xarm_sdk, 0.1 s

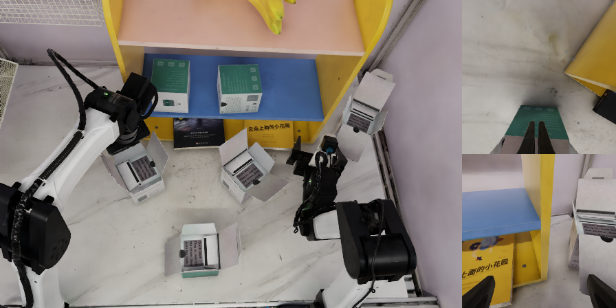R 422 -325 102, 96 -23 -19, -24 -97 -2, 94. L 417 174 139, 28 22 -93, 53 -85 -4, 0. Camera -4 -15 950, 42 -8 -90, -3 -100 8
right.set_servo_cartesian([421.8, -324.6, 101.7, -173.4, -79.1, -20.1])
right.set_gripper_position(850)
left.set_servo_cartesian([417.3, 174.3, 138.8, -177.5, -20.7, 31.1])
left.set_gripper_position(0)

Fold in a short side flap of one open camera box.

left.set_servo_cartesian([392.4, 151.1, 129.6, -178.8, -21.0, 29.6])
